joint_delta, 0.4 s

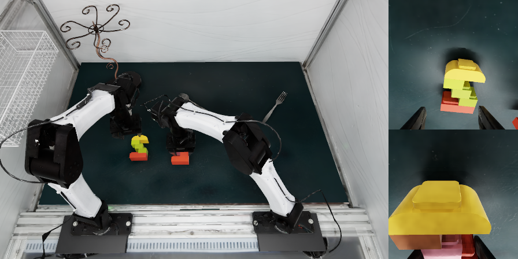R joints 52 132 110 -74 -5 51, 249 36 52, -13 -2 -99, 0 -100 2, 46. L joints -13 102 75 -63 0 -23, 308 232 92, -1 0 -100, 16 -99 0, 61. Camera -115 -15 861, 50 1 -87, -1 -100 -1

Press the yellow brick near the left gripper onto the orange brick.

R500501481524501501495 L500500500500500500499
